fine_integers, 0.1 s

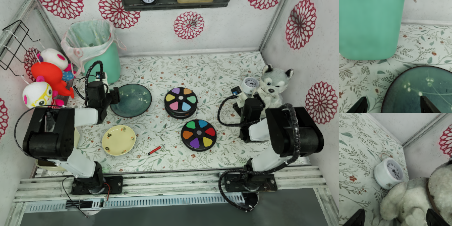R 355 -355 97, 91 -32 -27, -4 -71 70, 71. L 413 291 105, 88 2 -47, 4 -100 3, 64. Camera -198 -1 832, 55 1 -84, -1 -100 -2
35471,-35542,9734,20202,4931,13245,7078,41329,29097,10457,26839,730,16220,6389

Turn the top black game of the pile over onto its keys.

34931,-34372,10518,19546,6288,12999,6996,42170,25626,10679,27213,-323,14792,6382
